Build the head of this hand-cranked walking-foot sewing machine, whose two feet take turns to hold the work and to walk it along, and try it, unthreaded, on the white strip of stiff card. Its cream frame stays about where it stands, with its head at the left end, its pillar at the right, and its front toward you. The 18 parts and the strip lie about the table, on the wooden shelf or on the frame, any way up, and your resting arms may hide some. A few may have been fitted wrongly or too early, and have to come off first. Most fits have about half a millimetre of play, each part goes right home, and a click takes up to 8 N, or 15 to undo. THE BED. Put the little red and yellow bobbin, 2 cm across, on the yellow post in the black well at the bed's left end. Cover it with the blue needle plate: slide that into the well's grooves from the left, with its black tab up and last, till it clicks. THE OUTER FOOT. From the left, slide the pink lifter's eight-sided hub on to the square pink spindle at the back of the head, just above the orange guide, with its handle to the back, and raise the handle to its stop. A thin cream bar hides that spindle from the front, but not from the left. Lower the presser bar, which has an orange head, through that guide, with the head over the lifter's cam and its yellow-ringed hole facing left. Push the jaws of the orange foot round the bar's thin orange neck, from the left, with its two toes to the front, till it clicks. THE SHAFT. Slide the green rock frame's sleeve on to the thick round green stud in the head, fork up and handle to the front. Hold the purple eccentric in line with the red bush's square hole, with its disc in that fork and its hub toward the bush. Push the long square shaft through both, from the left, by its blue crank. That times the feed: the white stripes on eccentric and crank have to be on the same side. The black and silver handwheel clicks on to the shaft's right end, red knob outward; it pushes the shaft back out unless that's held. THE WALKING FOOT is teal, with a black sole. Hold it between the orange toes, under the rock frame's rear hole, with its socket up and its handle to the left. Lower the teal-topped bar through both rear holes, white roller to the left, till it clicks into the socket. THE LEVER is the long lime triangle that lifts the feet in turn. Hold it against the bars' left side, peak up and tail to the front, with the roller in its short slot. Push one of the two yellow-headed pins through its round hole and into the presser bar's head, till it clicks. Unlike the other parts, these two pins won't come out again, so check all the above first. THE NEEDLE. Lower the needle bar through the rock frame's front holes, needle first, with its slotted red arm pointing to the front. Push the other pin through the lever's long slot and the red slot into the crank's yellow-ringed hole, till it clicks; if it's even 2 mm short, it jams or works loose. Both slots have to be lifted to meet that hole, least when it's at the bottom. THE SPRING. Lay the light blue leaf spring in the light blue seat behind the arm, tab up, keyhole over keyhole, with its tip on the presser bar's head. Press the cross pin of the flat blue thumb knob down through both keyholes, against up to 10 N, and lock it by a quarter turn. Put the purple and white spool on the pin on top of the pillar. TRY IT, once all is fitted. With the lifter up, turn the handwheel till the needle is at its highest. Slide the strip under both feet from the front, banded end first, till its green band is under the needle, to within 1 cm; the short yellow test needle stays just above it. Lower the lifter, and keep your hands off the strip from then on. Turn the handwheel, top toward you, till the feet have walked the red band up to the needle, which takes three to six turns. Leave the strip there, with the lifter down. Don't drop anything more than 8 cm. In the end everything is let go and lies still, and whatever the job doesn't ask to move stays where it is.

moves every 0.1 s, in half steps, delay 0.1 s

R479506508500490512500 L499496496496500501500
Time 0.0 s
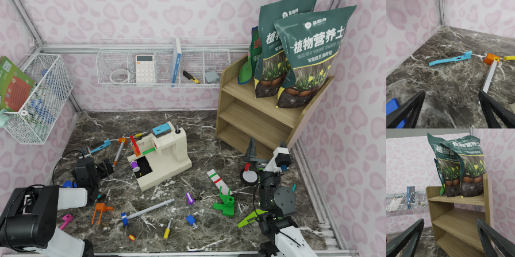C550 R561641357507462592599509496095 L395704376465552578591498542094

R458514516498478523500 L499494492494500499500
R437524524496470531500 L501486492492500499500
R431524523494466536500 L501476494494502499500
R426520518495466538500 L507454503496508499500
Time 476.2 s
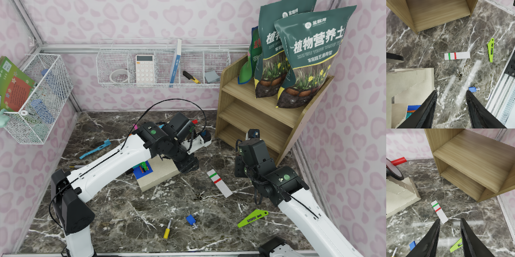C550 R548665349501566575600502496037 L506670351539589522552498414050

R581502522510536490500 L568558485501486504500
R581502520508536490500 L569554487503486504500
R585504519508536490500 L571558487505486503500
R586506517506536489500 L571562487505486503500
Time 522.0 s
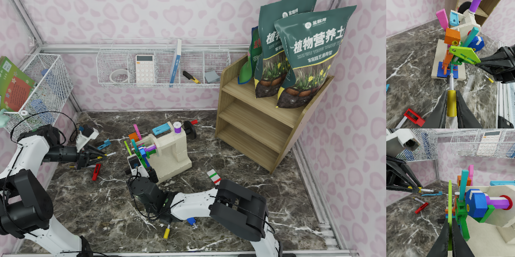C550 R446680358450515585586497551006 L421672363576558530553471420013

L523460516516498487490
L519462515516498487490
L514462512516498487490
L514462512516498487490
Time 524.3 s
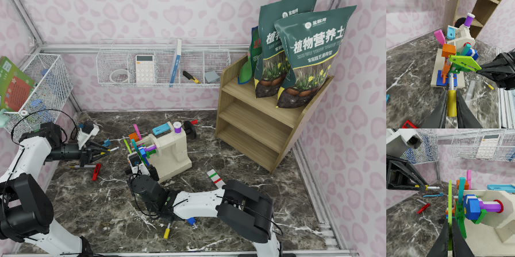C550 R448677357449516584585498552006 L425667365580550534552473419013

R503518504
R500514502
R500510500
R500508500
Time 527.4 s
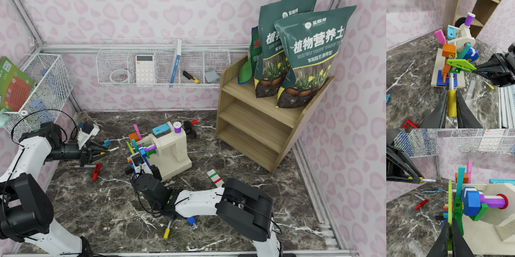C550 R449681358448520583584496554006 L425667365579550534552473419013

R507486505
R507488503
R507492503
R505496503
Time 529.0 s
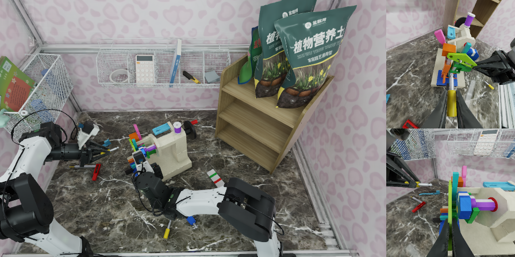C550 R451679360450518585586496551006 L425667365579550534552473419013

R498502498 L516498521502496500490
R498502498 L520498519
R498502498 L519500515
L520500511
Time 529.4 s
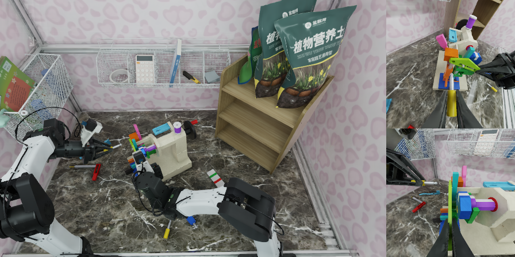C550 R451679359450518585586497551006 L427667368579550536552475418013

L517502505
L516504501
L518504497496498499490
L521504494
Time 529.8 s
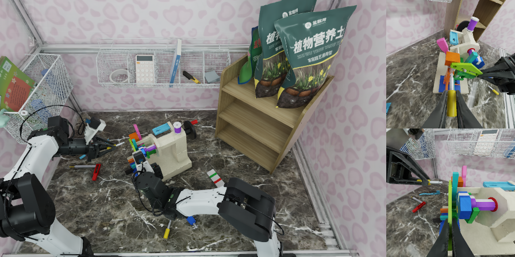C550 R451679359450518585586497551006 L429667370579550536553475419013

L519502492496500499490
L513500492
L507498493
L505498493
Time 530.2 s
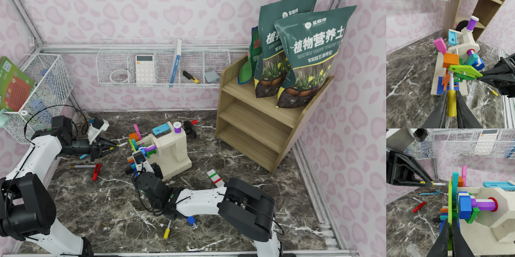C550 R451679359450518585586497551006 L432668370580550534552474419013

L505498493
L504498491
L502498491
L503498493
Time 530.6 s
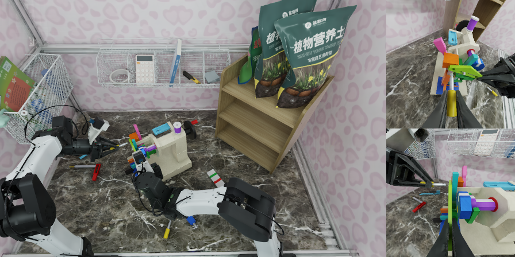C550 R451679359450518585586497551006 L432668370579550534552473419013

hold
hold
hold
hold
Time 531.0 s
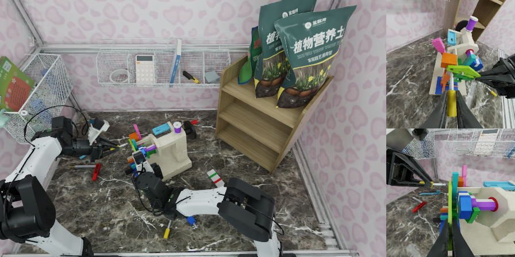C550 R451679359450518585586497552006 L432667369579550535552473419013

hold
R500502498
R501502496
R501502496
R499502496
R499500496
R499500496
R497500496
R497500496
R497500496
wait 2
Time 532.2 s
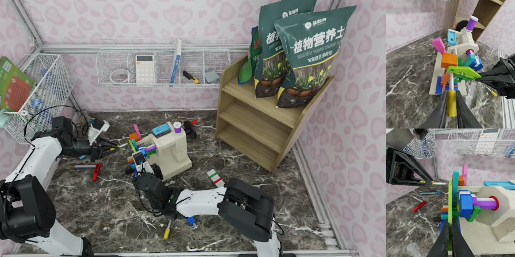C550 R451680359450518584585496552006 L432667369579550535552473419013

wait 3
L505498503
L509498506499500496490
L509498506
L505498505
hold
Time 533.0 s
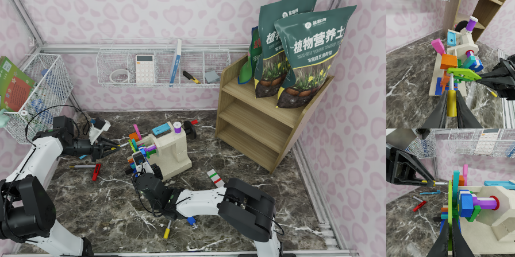C550 R451680359449518584585496552006 L433667370580550535552473419013

hold
hold
L502498502
L505498503
L505498503
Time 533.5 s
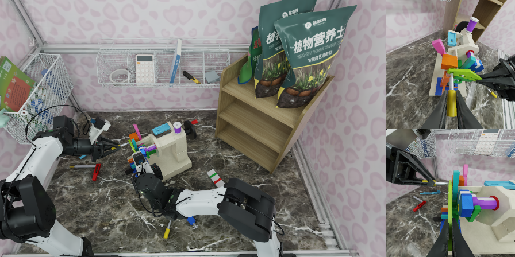C550 R451680359449518584585496552006 L433667370579550535552473419013

L502498502
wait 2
L505498503
L507498507502500500490
L512498508
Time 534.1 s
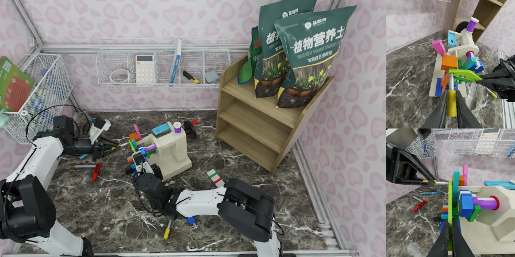C550 R451680359449518584585496552006 L433667370580550535552473419013

L514498510
L512500510
L510500510
L510498510
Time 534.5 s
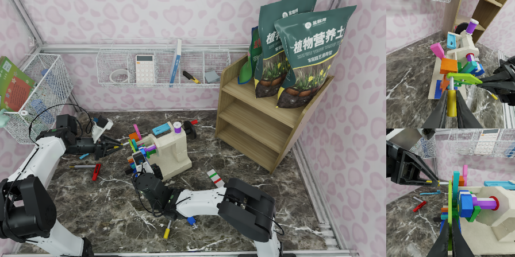C550 R451679359449518584585497552006 L436667371580549535552472419013

L510500508
L512500508
L512500508
L509500506
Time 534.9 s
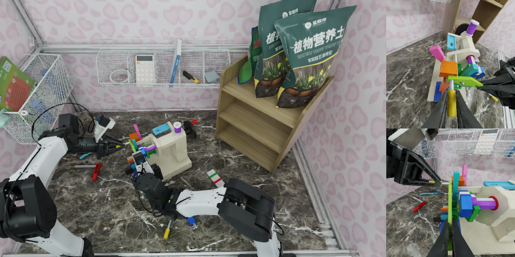C550 R451679359450518585586497552006 L437667372580549535552472419013

L505500503
hold
hold
hold
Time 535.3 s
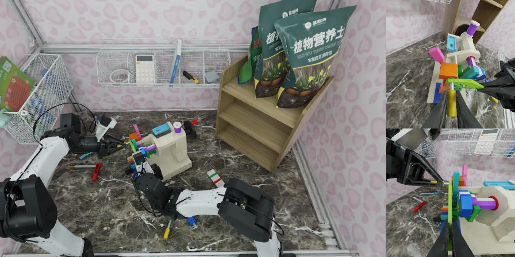C550 R451679359450518585586497552006 L438667373580549535552472419013

L503500506
L508500509
L512498512
L514498512
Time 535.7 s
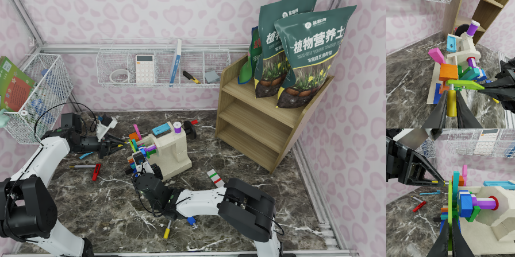C550 R451679359450518585586497552006 L439667373580549535552472419013

L514496512504502501490
L516494509504502499490
L520490509508506497490
L522488508509506496490
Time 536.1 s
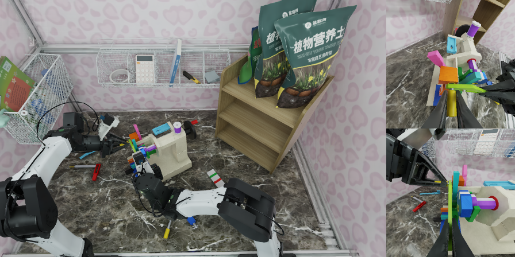C550 R451679359450518585586497552006 L441667374580549535552473419013

L524484508511508494490
L524480508511510492490
L527480505511510492490
L532478506513512492490
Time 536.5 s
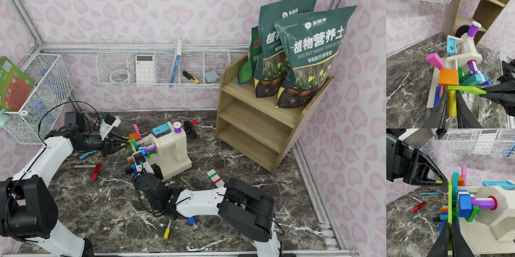C550 R451679359450518585586497551006 L441667374580549535552474419013

L530478507513512492490
L530478507513512492490
L530478507513512492490
L530478507513512492490
L530478507513512492490
L530478507513512492490
L530478507513512492490
L530478507513512492490
L523484504509508494490
L515488503507506495490
L515488503507506495490
L511492502504504497490
L506496501502502500490
L502498500
L498500498
L493500495500500500490
L488500492
L490500492
L492498491
L495498493
L495498493
L495498493
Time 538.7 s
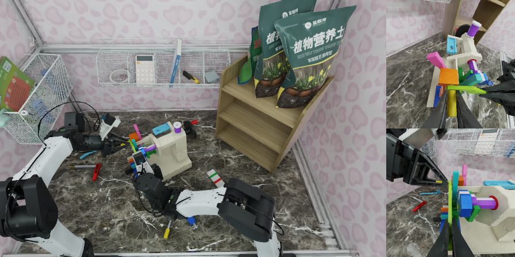C550 R451679359450518585586497551006 L441667374580549535552473419013

L495498493
L497498492
L497498494
L499498494
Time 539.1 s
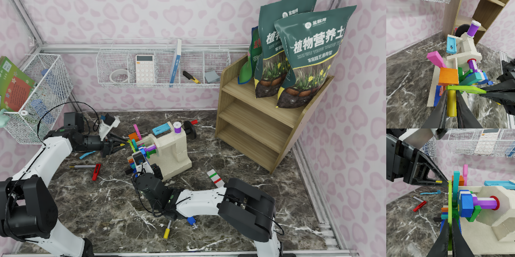C550 R451679359449518584585497552006 L441667374580549535552474419013

L499498494
L499498496
L497498496
L499498496
L499498496
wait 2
L502498500
R500500500 L507500503
L509500504
L512500508
L511500506
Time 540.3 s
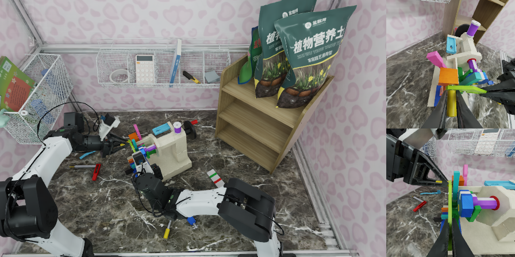C550 R451679359449518584585497552006 L441667374580549535552474418013

L511502506
L509502506
L509502506
L509502506
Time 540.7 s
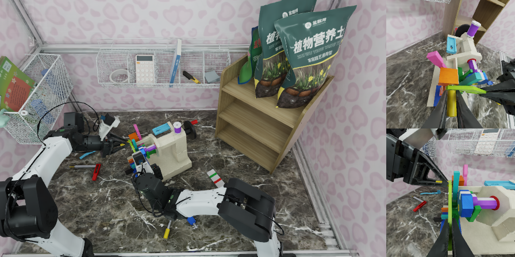C550 R451679359449518584585497552006 L441667374580549535552473419013

L509502506
L507502507
L507502507
L505502507
